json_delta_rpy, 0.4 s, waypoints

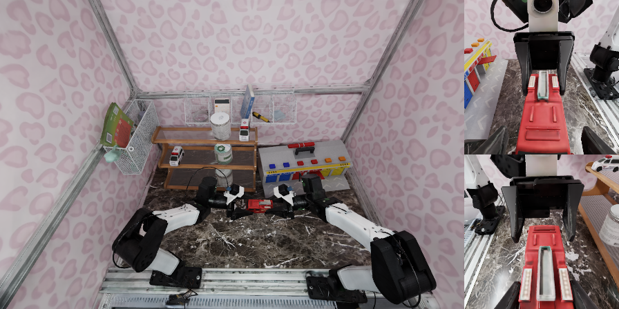R 239 -57 180, -1 95 -30, 100 0 -4, 41. L 237 19 182, 1 -99 -16, -100 -1 3, 65. Camera -133 25 898, 66 9 -74, 8 -100 -5

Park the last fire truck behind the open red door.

{"right": {"position": {"x": 0.1, "y": -4.5, "z": 8.9}, "rotation": {"roll": 0.6, "pitch": -1.0, "yaw": 0.1}, "grip": 0.00}, "left": {"position": {"x": -6.2, "y": 11.9, "z": -2.7}, "rotation": {"roll": 0.4, "pitch": 0.9, "yaw": -1.0}, "grip": 0.75}}
